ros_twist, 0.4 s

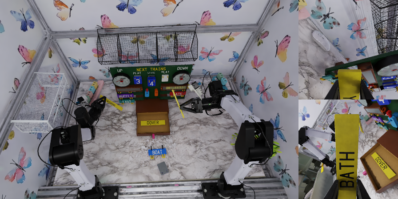R 348 -128 235, 2 98 -21, 65 -17 -74, 29. L 467 299 154, 92 -38 -11, -5 -39 92, 29. Camera -89 36 945, 57 0 -82, -3 -100 -2

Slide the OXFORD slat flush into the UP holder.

right_twist: {linear: {x: 0.057, y: -0.105, z: 0.004}, angular: {x: -0.19, y: -0.61, z: -0.12}}
right_gripper: {position: 0.018}
left_twist: {linear: {x: -0.014, y: -0.085, z: -0.014}, angular: {x: 0.50, y: -0.01, z: -0.51}}
left_gripper: {position: 0.018}
